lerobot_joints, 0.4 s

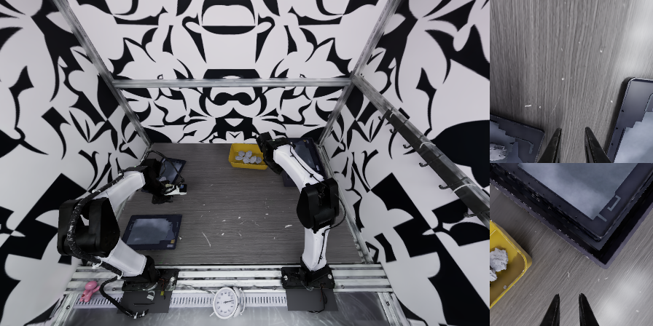R joints 20 115 106 -67 28 69, 437 -229 152, 33 -37 -87, -78 -62 -4, 20. L joints 3 97 66 -53 8 86, 318 298 60, 8 -14 -99, -99 -13 -6, 25. Camera -49 -55 801, 62 -1 -78, -1 -100 1
{"right_j1.pos": 20.3, "right_j2.pos": 115.3, "right_j3.pos": 106.0, "right_j4.pos": -67.0, "right_j5.pos": 27.6, "right_j6.pos": 69.0, "right_grip.pos": 21, "left_j1.pos": 2.7, "left_j2.pos": 97.0, "left_j3.pos": 66.5, "left_j4.pos": -53.3, "left_j5.pos": 8.2, "left_j6.pos": 86.0, "left_grip.pos": 26}

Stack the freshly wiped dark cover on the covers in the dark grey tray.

{"right_j1.pos": 20.3, "right_j2.pos": 115.3, "right_j3.pos": 106.0, "right_j4.pos": -67.0, "right_j5.pos": 27.6, "right_j6.pos": 69.0, "right_grip.pos": 22, "left_j1.pos": 4.7, "left_j2.pos": 92.1, "left_j3.pos": 59.9, "left_j4.pos": -57.3, "left_j5.pos": 1.9, "left_j6.pos": 92.3, "left_grip.pos": 26}
